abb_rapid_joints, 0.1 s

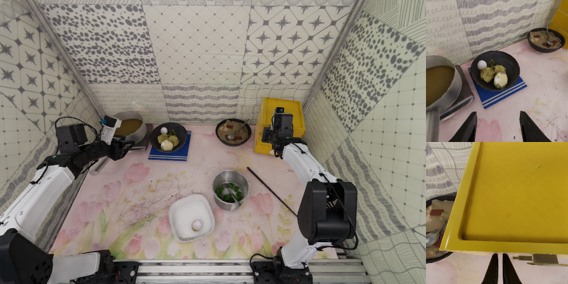R joints -1 99 77 -15 7 5, 505 -330 193, 78 -13 -61, -17 -99 0, 7. L joints 8 79 65 -22 33 22, 404 274 252, 75 -45 -48, -51 -86 2, 50. Camera -46 -58 800, 63 -1 -78, 0 -100 1
T_ROB_R: MoveAbsJ [-0.9,99.0,77.2,-15.1,7.2,5.2], vmax, fine, tool0;
T_ROB_R: g_MoveTo 7.1;
T_ROB_L: MoveAbsJ [8.0,78.9,65.2,-22.1,32.6,22.2], vmax, fine, tool0;
T_ROB_L: g_MoveTo 49.6;

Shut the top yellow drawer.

T_ROB_R: MoveAbsJ [-0.9,98.8,77.4,-14.9,7.7,5.5], vmax, fine, tool0;
T_ROB_R: g_MoveTo 6.9;
T_ROB_L: g_MoveTo 49.9;
